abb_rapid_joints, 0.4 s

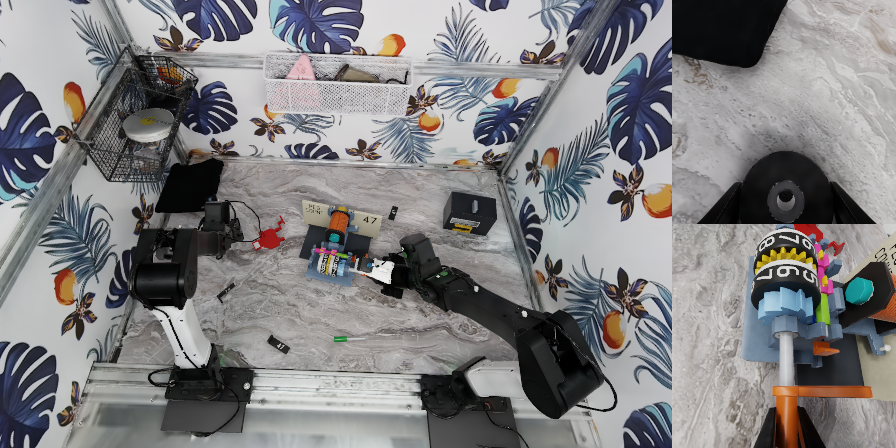R joints 30 76 37 -9 -20 -48, 267 -83 105, 37 62 -69, 92 -20 32, 14. L joints 3 109 51 8 -11 -15, 438 361 21, 62 23 -75, 36 -93 2, 56. Camera -144 17 936, 56 0 -83, 3 -100 2
T_ROB_R: MoveAbsJ [30.4,76.0,37.3,-8.7,-19.9,-48.0], vmax, fine, tool0;
T_ROB_R: g_MoveTo 14.1;
T_ROB_L: MoveAbsJ [3.0,108.7,50.9,8.2,-10.7,-14.7], vmax, fine, tool0;
T_ROB_L: g_MoveTo 56.4;

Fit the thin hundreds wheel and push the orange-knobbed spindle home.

T_ROB_R: g_MoveTo 0.0;
T_ROB_L: MoveAbsJ [0.7,98.4,50.3,-6.3,-1.5,-26.6], vmax, fine, tool0;
T_ROB_L: g_MoveTo 41.8;
